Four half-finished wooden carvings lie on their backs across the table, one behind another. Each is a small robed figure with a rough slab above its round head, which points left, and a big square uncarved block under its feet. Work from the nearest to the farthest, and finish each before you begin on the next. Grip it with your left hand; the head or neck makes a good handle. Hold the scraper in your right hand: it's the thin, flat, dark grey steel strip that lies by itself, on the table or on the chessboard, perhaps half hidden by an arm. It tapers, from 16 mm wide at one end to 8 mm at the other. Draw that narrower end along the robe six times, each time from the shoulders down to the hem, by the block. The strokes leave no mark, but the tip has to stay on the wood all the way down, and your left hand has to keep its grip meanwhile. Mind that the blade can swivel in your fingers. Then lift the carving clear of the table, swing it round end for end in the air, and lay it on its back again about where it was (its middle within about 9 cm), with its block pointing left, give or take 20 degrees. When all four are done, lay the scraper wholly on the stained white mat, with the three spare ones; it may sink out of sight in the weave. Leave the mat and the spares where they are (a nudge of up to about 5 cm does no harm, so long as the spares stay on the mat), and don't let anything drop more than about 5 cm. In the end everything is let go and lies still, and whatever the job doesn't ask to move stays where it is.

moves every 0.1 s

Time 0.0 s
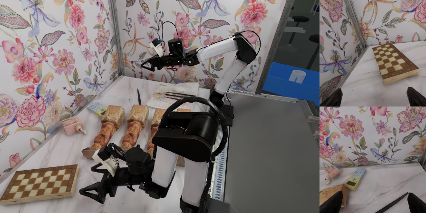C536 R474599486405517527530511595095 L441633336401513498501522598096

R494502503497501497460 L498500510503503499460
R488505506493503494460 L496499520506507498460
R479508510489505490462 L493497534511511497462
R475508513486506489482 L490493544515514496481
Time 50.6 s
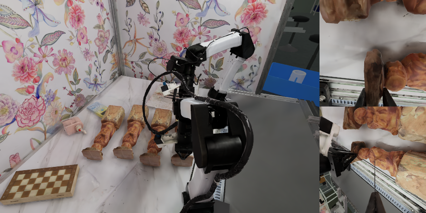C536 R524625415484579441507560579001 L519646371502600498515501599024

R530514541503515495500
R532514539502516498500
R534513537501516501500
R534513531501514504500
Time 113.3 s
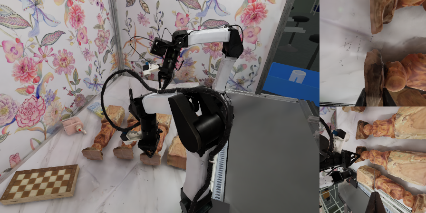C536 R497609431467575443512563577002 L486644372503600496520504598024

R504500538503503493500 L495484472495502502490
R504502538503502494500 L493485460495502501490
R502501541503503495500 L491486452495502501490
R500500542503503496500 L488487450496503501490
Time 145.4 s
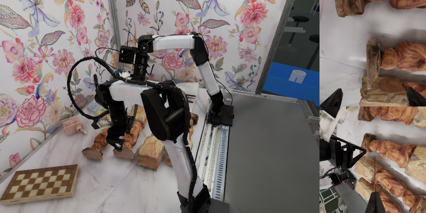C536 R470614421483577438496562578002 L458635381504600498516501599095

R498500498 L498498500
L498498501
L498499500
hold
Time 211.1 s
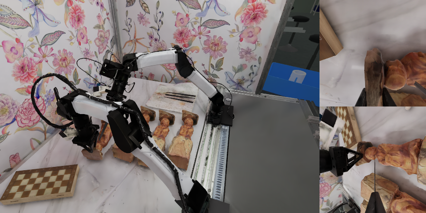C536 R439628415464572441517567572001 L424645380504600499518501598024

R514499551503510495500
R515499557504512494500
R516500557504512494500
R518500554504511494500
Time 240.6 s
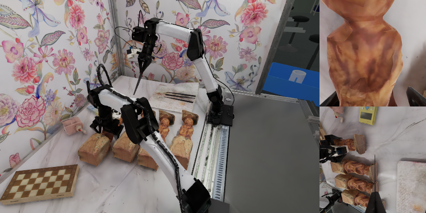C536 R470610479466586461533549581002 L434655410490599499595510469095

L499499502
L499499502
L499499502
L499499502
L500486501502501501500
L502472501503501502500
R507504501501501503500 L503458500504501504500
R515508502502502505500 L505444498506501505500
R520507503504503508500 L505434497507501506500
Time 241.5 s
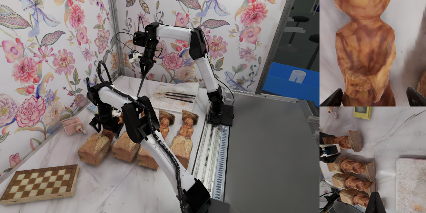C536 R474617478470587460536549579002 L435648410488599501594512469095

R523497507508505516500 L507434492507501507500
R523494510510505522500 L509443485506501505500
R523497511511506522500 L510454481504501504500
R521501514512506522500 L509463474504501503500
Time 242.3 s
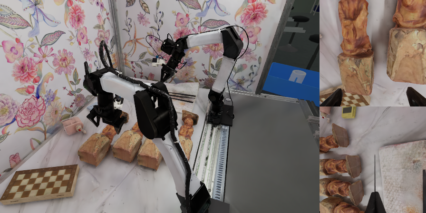C536 R498628481444579477536549580002 L443626392485599504594516470095

R522504513513503524500 L507485465504502504500
R522505512514503523500 L505487468504502504500
R521506512514502522500 L504488474504502504500
R516504510513501520500 L502490480504502504500
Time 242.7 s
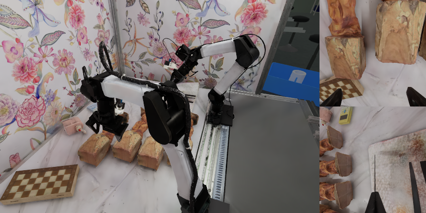C536 R510635484430571488535548581002 L447624379485599505594516471095

R509504509511499517500 L500492490504502504500
R504504507510498514500 L497493498504502503500
R501504506509498512500 L496494503503502503500
R500500505509498510500 L496495503503502503500
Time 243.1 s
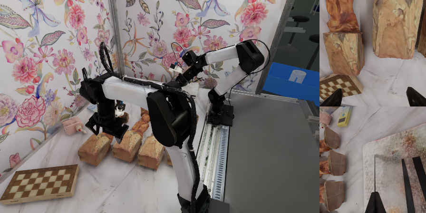C536 R514641485424565493533548582001 L447623377484598506594517470095

R497498504508497509500 L496495503503501503500
R495497505508497508500 L497495502503501502500
R495499504507497506500 L498495501
R495501503506498505500 L499495501
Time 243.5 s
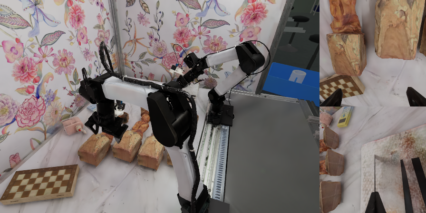C536 R514642485422563493531546583002 L447622378483598508593519470095

R495499503505498505500 L499497500
R496501503504498504500
R497503503504498503500
R498503502504499502500
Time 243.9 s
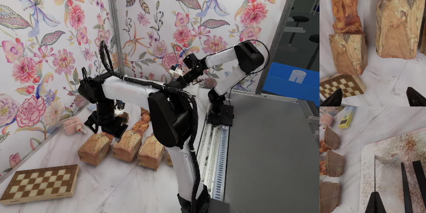C536 R513643486421561493528546584002 L446622378482598509593520469095

R499503502504499502500
R500502502503500501500
R501501502503500501500
R501501501
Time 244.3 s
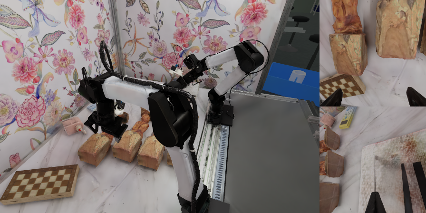C536 R512643486420560493528546584002 L446622378482598509593520469095

R501501501
R501501501
hold
hold
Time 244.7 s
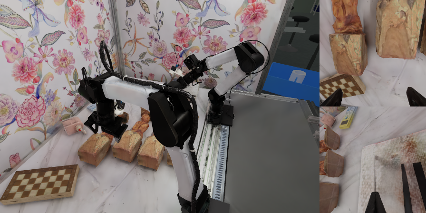C536 R513643486420559494527545585002 L446622378482598509593520470095

hold
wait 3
R501502500500500499508
R503504499
R505507496
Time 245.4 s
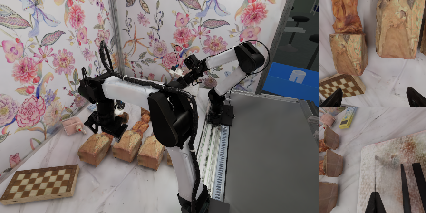C536 R513643486420559495527544586002 L446622378482598509593520470095

R507511493499500498500
R508515489499499497500
R510519487498499496500
R510523485497499495500
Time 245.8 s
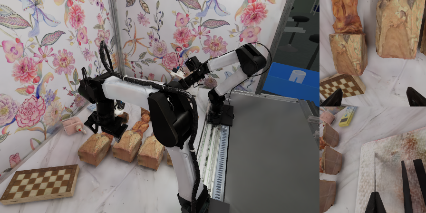C536 R515646484419559495526543586002 L446622378482598509593520470095

R510525484496499495500
R508524485496499495500
R506522487497499495500
R504516490498500496500
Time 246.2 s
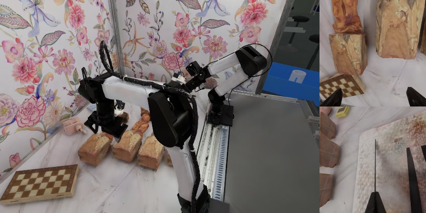C536 R517652480421561493526544586002 L446622378482598509593520470095

R503514492498500497500
R503513492498500497500
R502513492497500497500
R502511493497501497500
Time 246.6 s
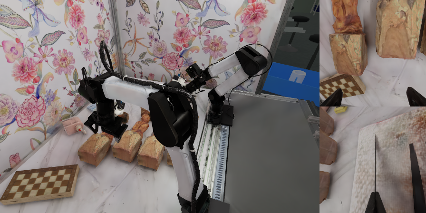C536 R517655478422562493525542587002 L446622378482598509593520470095

R502511493496501496500
R502511493496501497500
R502511493496501497500
R502509494496501497500
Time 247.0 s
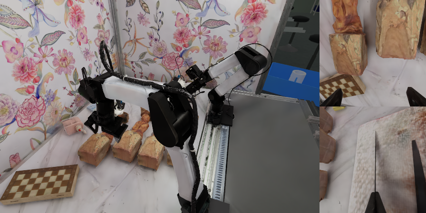C536 R517657477422562493525541588002 L446622378482598509593520470095

R501506495496501497500
R501505496496501497500
R501504496496502498500
R501503497496502498500
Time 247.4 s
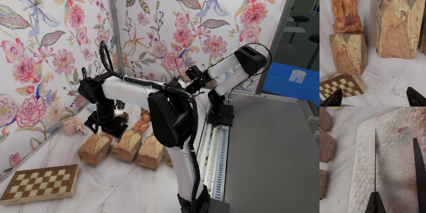C536 R517657477423563492525542587002 L446622378482598509593520470095

R501503497497501498500
R501503497497501498500
R501502498
R501502498
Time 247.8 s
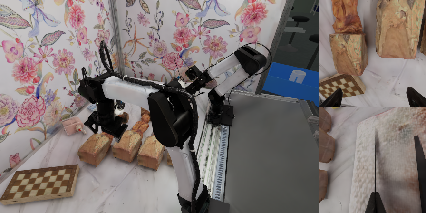C536 R517658477423563492526543586002 L446622378482598509593520470095

R501501499
hold
hold
R501501499500500500521
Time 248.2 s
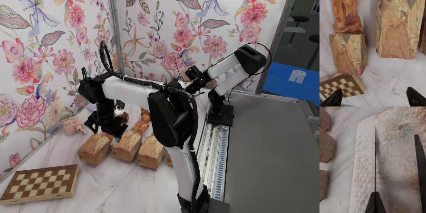C536 R517658477424564492528544586006 L446622378482598509593520470095

R501500499500500500521
R499499499500499501512
R497497500
R496495501501499503500
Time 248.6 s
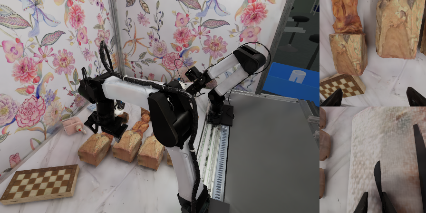C536 R519660476426566491530545584022 L446622378482598509593520470095

R496494501502499503500
R496494502502499503500
R496495501501499503500
R499490504
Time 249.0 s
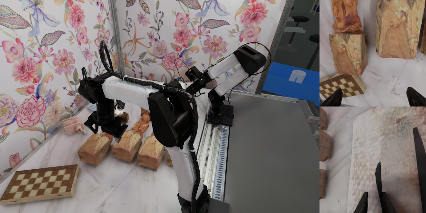C536 R518660476425565492529544585022 L446622378482598509593520470095

R501484506
R504471512
R507460517
R510453519
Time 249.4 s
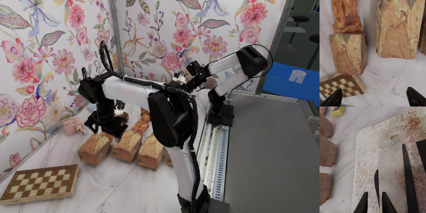C536 R518650482423563495530543585022 L446622378482598509593520470095

R514452516499496498500
R515459509497495497500
R514465505496495497500
R512482496495495497500
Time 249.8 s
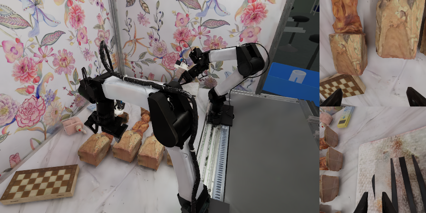C536 R521635490423563496529541586022 L446622378482598509593520470095

R508493491495496498500
R506500490496497498500
R504500493497498499500
R503499495
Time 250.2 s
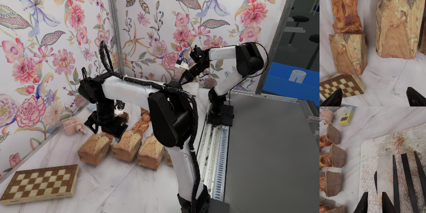C536 R522635488424564492528543586022 L446622378482598509593520470095

R502498496
R501498498
R501497500
R500497501
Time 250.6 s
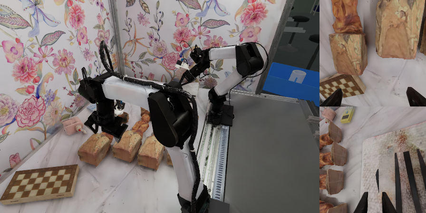C536 R523635487424565491527544585022 L446622378482598509593520470095

R499497501
R499499501
hold
hold
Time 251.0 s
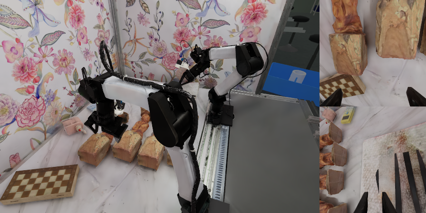C536 R523635487424564491527544585022 L446622378482598509593520470095

hold
hold
hold
hold
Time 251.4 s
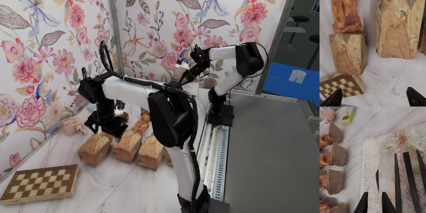C536 R523635487424564491527544585022 L446622378482598509593520470095

hold
hold
hold
hold
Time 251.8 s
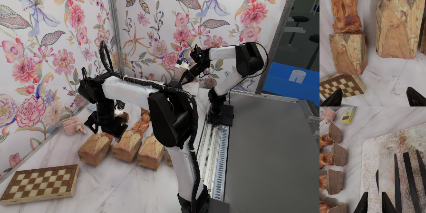C536 R523634487424564491527544585022 L446622378482598509593520470095

done
